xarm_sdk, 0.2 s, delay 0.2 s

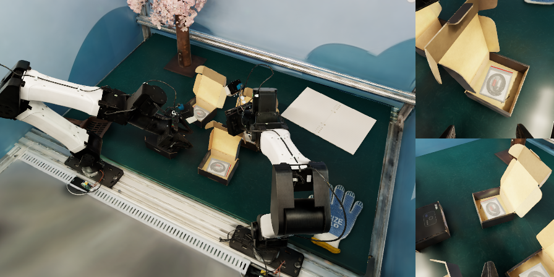R 276 -53 180, 42 77 -48, 87 -49 -3, 0. L 164 28 140, 39 -69 -61, -88 -47 -3, 54. Camera -366 -309 899, 57 29 -77, 45 -89 0
right.set_servo_cartesian([276.3, -52.7, 180.3, -176.0, -61.5, 57.1])
right.set_gripper_position(0)
left.set_servo_cartesian([163.7, 27.8, 139.6, -176.9, -52.0, -64.7])
left.set_gripper_position(494)

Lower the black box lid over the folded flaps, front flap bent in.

right.set_servo_cartesian([282.0, -44.6, 182.8, -179.0, -63.7, 58.8])
left.set_servo_cartesian([164.8, 29.3, 153.5, -175.1, -53.1, -68.3])
left.set_gripper_position(495)
